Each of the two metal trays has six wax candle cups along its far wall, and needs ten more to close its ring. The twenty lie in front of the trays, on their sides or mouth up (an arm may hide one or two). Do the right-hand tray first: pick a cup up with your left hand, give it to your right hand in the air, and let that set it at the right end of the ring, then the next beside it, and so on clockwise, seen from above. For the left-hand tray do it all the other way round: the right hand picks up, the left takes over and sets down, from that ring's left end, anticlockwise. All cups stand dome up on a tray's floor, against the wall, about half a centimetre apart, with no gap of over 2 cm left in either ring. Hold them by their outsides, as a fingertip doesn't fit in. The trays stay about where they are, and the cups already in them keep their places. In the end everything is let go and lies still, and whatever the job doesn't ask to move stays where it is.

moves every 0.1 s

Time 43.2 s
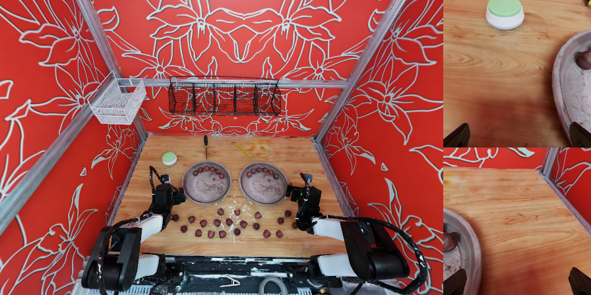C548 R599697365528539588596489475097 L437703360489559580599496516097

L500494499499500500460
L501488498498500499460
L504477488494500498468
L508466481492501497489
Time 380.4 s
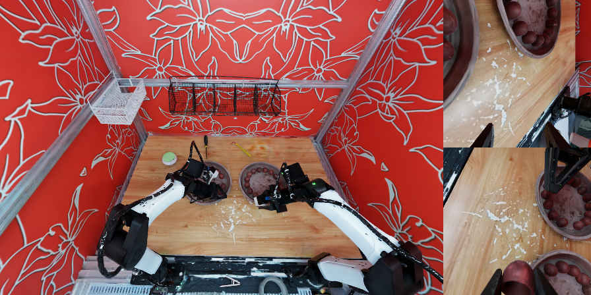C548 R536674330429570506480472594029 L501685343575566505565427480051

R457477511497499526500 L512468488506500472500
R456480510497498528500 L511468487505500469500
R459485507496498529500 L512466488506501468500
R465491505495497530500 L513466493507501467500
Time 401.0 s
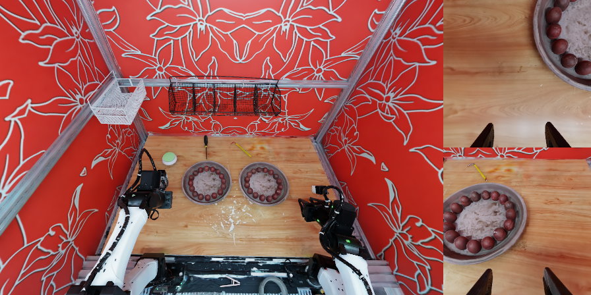C548 R589682339485550585599507514047 L439682339500589546600500500051

done
